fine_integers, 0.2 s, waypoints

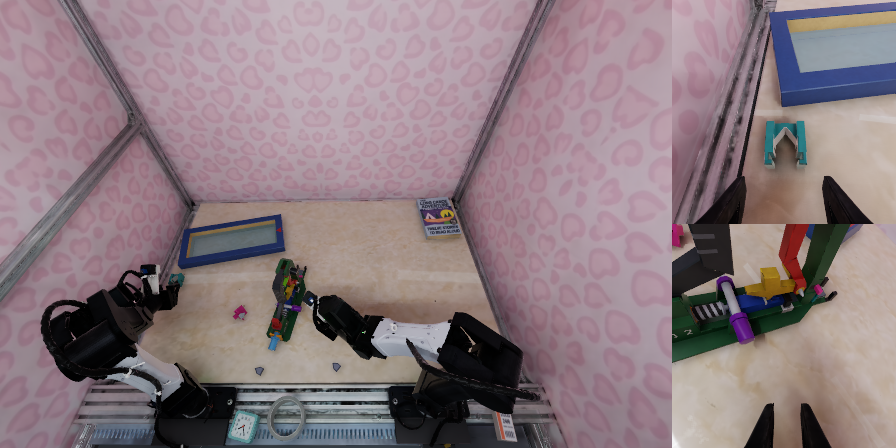R 229 -27 76, 60 46 -65, 76 -59 28, 20. L 322 492 44, 82 6 -57, 7 -100 0, 56. Camera -114 -80 884, 64 1 -77, 0 -100 -2
22883,-2697,7593,-23946,-13596,-12455,1957,32179,49211,4441,-27556,-934,-14330,5585

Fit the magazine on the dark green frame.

22883,-2696,7602,-23945,-13594,-12458,1932,33279,49020,3517,-27636,-966,-14270,5626
